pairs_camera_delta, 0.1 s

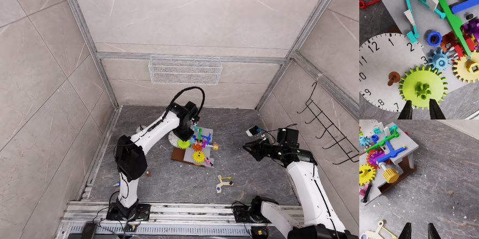R 334 134 725, -46 -1 89, 80 -45 41, 20. L 24 98 783, 12 52 84, 72 54 -43, 21. Camera 849, 3 -65 -76

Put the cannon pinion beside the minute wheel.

R: position x=+0 y=+0 z=+0 rotation rx=+0.0 ry=-0.1 rz=+0.0 grip=-1 | L: position x=-16 y=+8 z=-11 rotation rx=-0.2 ry=-2.7 rz=-2.5 grip=-1
